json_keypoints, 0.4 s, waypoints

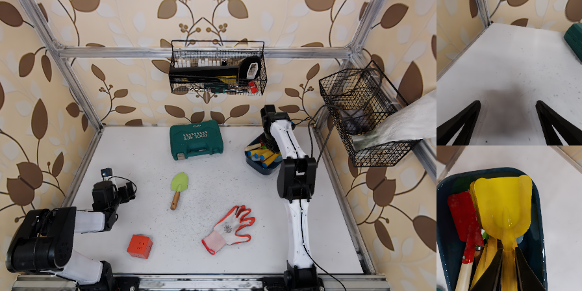R 526 -311 79, 22 -29 -93, -80 -61 0, 19. L 357 351 47, 82 19 -54, 24 -97 2, 93. Camera -132 -63 889, 64 1 -76, 0 -100 -1
{"right": {"points": [499.4, -276.8, 191.1, 541.3, -299.3, 79.2, 510.5, -322.8, 79.1]}, "left": {"points": [258.1, 327.9, 112.0, 370.1, 295.6, 48.6, 343.0, 405.5, 45.8]}}

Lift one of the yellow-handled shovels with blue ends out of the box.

{"right": {"points": [486.0, -277.8, 252.1, 534.2, -306.3, 145.5, 518.4, -318.4, 143.5]}, "left": {"points": [258.1, 328.0, 112.1, 370.2, 295.7, 48.7, 343.0, 405.6, 45.9]}}
